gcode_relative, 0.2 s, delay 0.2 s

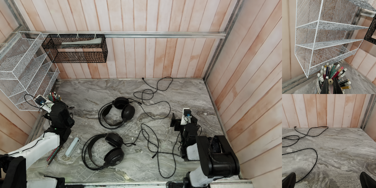R 361 -312 107, 98 -5 -20, -5 -100 1, 94. L 366 390 239, 68 73 -6, 72 -65 25, 7. Camera -115 -65 889, 63 -2 -78, -2 -100 1

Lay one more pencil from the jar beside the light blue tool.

T2 G91 G1 X-9.2 Y-1.7 Z25.1 A0.0 B-0.2 C0.2 S3.7
